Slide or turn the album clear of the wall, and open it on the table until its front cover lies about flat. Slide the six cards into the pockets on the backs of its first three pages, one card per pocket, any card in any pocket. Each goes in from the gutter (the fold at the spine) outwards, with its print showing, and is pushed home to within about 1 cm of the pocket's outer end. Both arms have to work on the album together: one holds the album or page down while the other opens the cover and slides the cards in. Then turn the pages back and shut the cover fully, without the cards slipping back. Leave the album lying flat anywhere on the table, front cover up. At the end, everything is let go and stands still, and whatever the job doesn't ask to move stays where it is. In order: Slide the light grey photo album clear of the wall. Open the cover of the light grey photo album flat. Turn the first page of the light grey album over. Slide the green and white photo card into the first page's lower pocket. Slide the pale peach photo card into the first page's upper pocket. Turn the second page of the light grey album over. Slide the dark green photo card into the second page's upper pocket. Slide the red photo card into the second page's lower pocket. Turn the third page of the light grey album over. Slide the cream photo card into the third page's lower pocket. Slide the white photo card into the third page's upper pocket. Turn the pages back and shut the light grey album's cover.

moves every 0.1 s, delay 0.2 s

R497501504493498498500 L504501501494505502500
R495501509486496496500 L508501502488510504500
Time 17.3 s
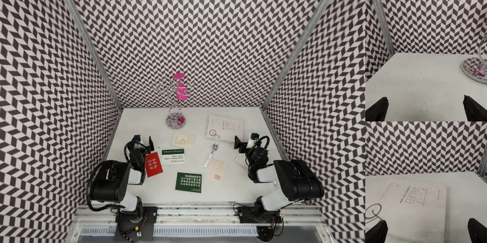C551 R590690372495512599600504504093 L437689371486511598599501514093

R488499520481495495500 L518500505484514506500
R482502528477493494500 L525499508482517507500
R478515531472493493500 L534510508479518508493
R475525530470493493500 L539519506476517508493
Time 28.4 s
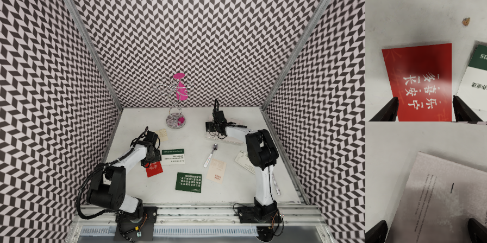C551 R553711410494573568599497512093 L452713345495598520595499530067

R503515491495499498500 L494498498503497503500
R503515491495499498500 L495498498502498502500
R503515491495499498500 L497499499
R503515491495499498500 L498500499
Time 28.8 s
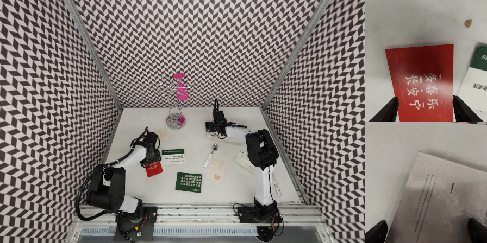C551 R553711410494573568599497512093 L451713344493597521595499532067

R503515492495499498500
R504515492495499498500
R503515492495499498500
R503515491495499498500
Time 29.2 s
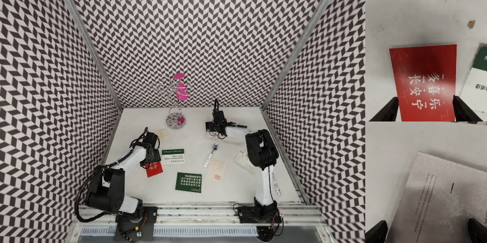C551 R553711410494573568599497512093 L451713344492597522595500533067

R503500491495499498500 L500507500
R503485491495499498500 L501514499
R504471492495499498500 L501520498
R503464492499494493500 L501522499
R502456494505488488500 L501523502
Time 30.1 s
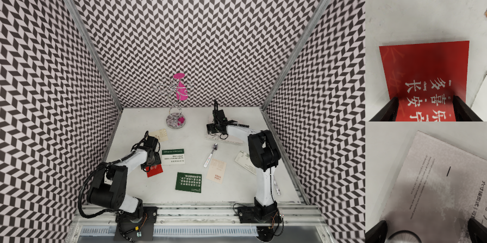C551 R556711404498581559597488520093 L451720343492597522595500533067

R494432503525476485500 L498508500499502500500
R492429505528476486500 L495508499498504500500
R491427506529476488500 L489508500498509500500
R489428514528482493500 L491508499498509500500
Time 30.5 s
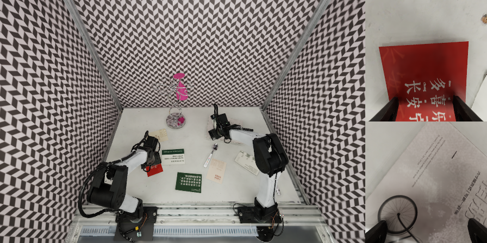C551 R558709395500581559587472539093 L451720344492597524595499533067

R488430522527488499500 L494508497497507500500
R487434527525493502500 L499508494496506500500
R489435518525489499500 L494508494496509499500
R491435508527484496500 L488508495496513499500
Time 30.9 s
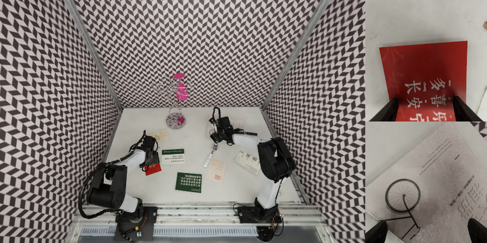C551 R559707392498577563577461550093 L448720346493596526596500528067

R492434501528480492500 L484508495496517499500
R490432501530478491500 L484508495496520500500
R487432504532476491500 L486508495495523500500
R486435504532475491500 L487508495495525500500
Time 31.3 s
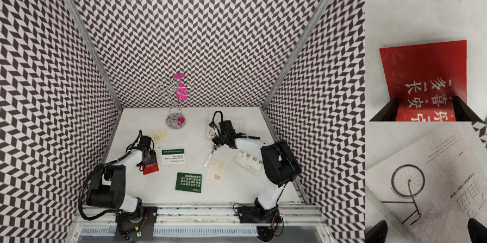C551 R561707387497575566566452558093 L444720346495596527598500520067

R487438504531475491500 L487508496495526500500
R486439505532474491500 L488508497495527500500
R486440506532474492500 L489508498496528500500
R487443507532474492500 L490508500496529500500
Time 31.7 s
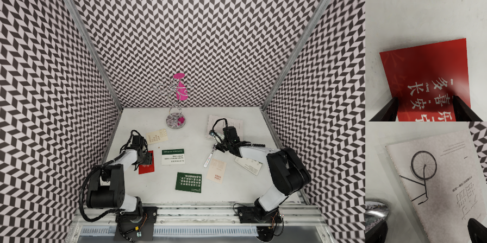C551 R562706380493571570545440565093 L439720347499596527600501502067

R487445509532474491500 L489508500495529500500
R489447513533475491500 L489508500495530500500
R488449514533474491500 L489508499495530501500
R488451518533474491500 L490508498495530501500
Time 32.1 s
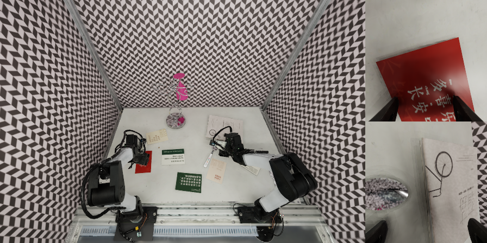C551 R562709374484567572521431569093 L435720349505596527598501479067

R488455519532474490500 L490508497495531501500
R490464521531475489500 L492508496495527500500
R490473522529475488500 L493508495495523500500
R495476524525481491500 L497508494495517500500
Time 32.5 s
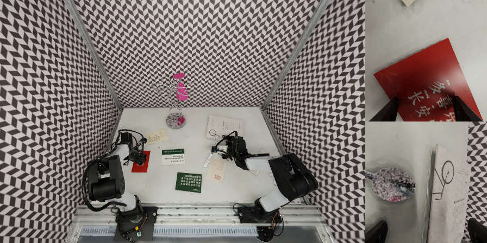C551 R562709373474560576499421561093 L431720351510596526589502455067

R499478522519486494500 L499508493495511499500
R504481521514491496500 L500504492495507499500
R506483521510494498500 L500501492494504498500
R507484519509496498500 L500493492494503498500
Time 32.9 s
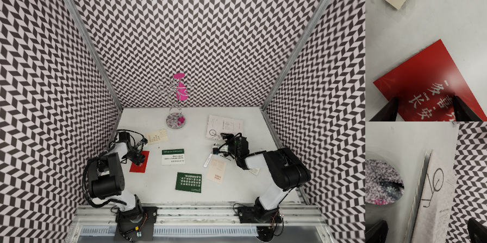C551 R561709378466549580485413547092 L430720351512596524582504443067

R506485515507497498500 L500486494495503498500
R506485512507498498500 L500475497497502498500
R507485512506498498500 L500465499498502498500
R506485511506499498500 L510459499
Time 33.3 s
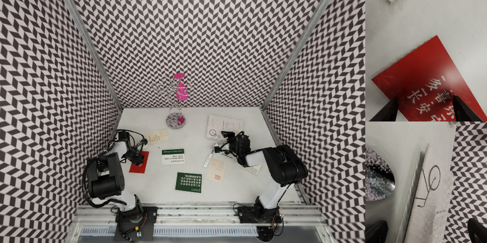C551 R563708382463547580484412545092 L430718350512597520581502442067

R505485510506499497500 L521459499500501498500
R504485509506499497500 L527465497498500497500
R504485509506500498500 L537475496497499496500
R504485509506500498500 L540481499497498496500
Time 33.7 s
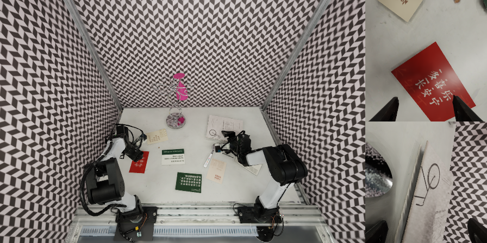C551 R563708382462547580484412544092 L431706351511597522580504441067

R504484509506500498500 L542486499498497496500
R503486508506500498500 L543488502499496497500
R502486507506500499500 L543489504500495497500
R500486506506500500500 L542490506500495497500
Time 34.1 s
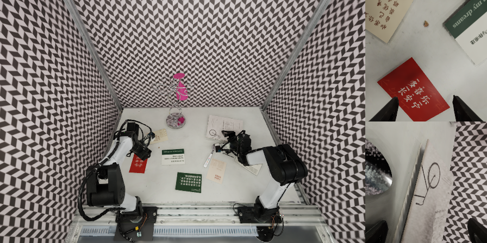C551 R564708383462547579483412544092 L444702350513597520579502439067

R499486505505500500500 L542494507501495497500
R499486505505500501500 L542497509501494497500
R498487505505500501500 L542501510501495498500
R498487504505500501500 L543506512501495498500
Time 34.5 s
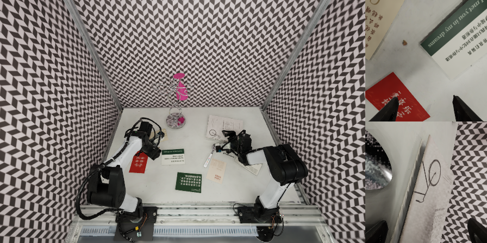C551 R565709383463548580481412544092 L458700350513597520580502439067

R497487504505499501500 L542510514501495498500
R497487504504499501500 L539511514501495497500
R497488503504499502500 L529508513501495497500
R497489503504499501500 L521509513502495497500
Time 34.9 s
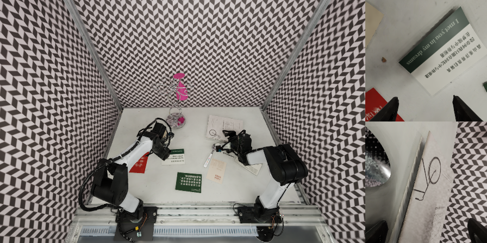C551 R565708384464547581481412543092 L471703350513597520580501440067

R497493501503499501500 L517511512502496497500
R498497500 L516514511502497498500
R498499499 L515516507
R498500499 L512516504
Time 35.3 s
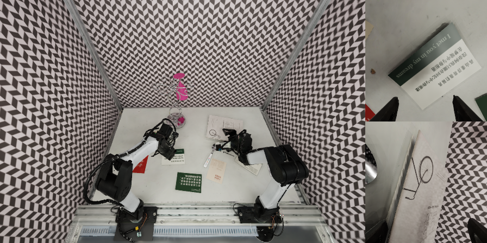C551 R565705385464544582481410540092 L478706352514596522582501443067

R498501499 L509516503
R498501499 L508515503
L508515502
L509515501
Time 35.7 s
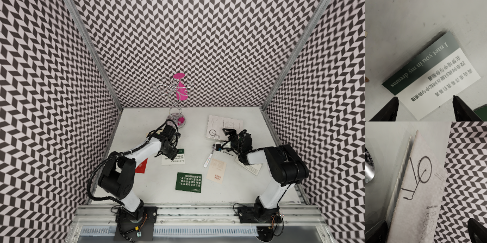C551 R565705385464544582481410540092 L480708354514596524583501444067

L508514500
L506512501
L504510500
L503509500
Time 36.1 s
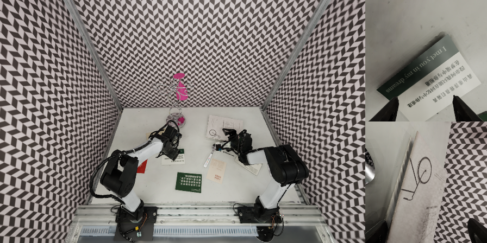C551 R565705385464544582481410539092 L482710354514596524583501444067

L503509499
L503509499
L502508499
L502504499
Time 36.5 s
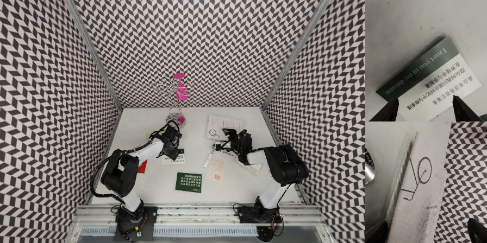C551 R565705385464544582481410539092 L482711354514596524583501445067

L502501499
hold
hold
hold
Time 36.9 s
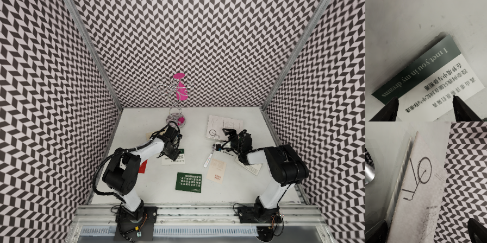C551 R565705385464544582481410540092 L483713354514596523583501444067

hold
R502501500 L496514499
R503501500 L491528499
R502499501 L491531500
R501497503501500500500 L496526503
R501493505 L499514508503501498500
R501489508503501500500 L497516503
